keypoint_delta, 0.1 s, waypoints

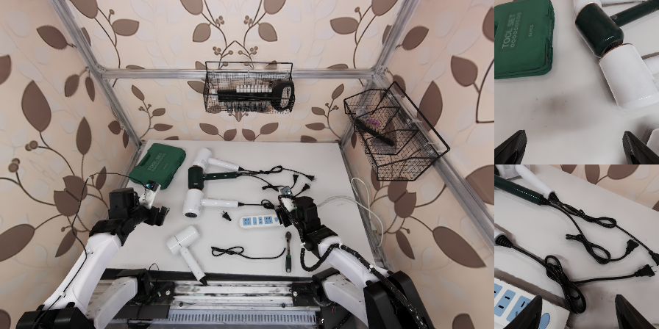R 143 766 418, -27 54 80, 90 -15 41, 70. L -356 740 399, 12 72 69, 94 15 -31, 93. Camera 878, -1 78 63, 100 1 0

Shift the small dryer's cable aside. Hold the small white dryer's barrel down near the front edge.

R452491469483536420429540464 L512495451498542383534558453
